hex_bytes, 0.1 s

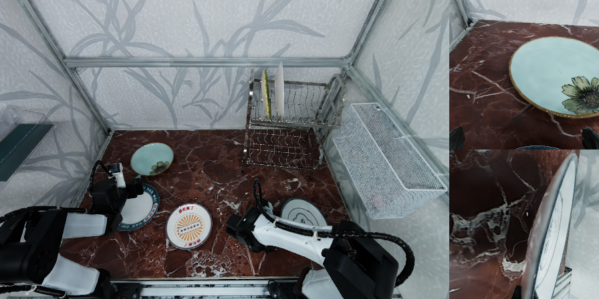R 207 706 220, 66 68 33, 69 -72 9, 6. L -394 714 432, -14 41 90, 99 0 15, 94. Camera 799, 0 77 64, 100 0 0

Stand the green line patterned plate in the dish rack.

8638967A187D896867FFF800800800800800800000
